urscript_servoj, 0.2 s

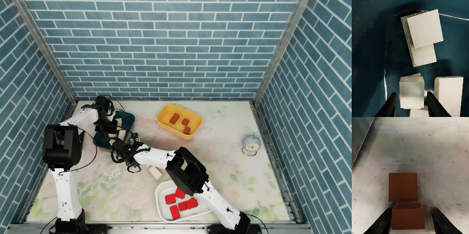R joints 58 140 112 -42 25 46, 342 117 16, 50 3 -86, 12 -99 4, 55. L joints -3 127 98 -46 1 1, 479 278 43, 25 -2 -97, -7 -100 1, 43. Camera -133 -62 901, 64 -1 -77, 0 -100 1
servoj([1.0176, 2.4495, 1.9474, -0.7338, 0.4328, 0.8047]) # right
rq_move(105) # right
servoj([-0.0477, 2.2121, 1.7063, -0.8106, 0.0113, 0.0150]) # left
rq_move(138) # left

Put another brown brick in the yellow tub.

servoj([1.0157, 2.4445, 1.9481, -0.7121, 0.4246, 0.7845]) # right
rq_move(115) # right
rq_move(136) # left
